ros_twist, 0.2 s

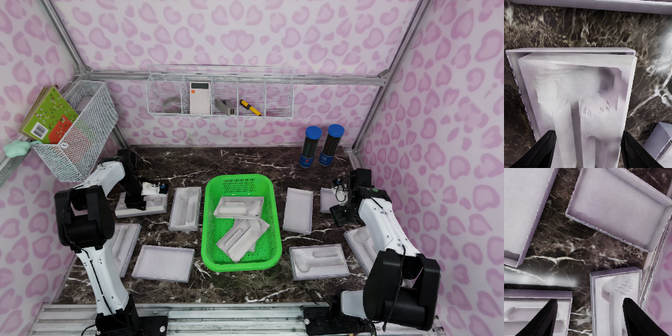R 286 -379 125, 28 -14 -95, 18 -97 19, 61. L 429 359 51, 10 -1 -100, -99 -8 -10, 62. Camera -109 -32 876, 64 -4 -77, -5 -100 1

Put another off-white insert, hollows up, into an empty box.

right_twist: {linear: {x: 0.000, y: 0.000, z: 0.000}, angular: {x: 0.00, y: 0.00, z: 0.00}}
right_gripper: {position: 0.062}
left_twist: {linear: {x: 0.003, y: 0.003, z: 0.000}, angular: {x: -0.01, y: -0.02, z: 0.00}}
left_gripper: {position: 0.060}
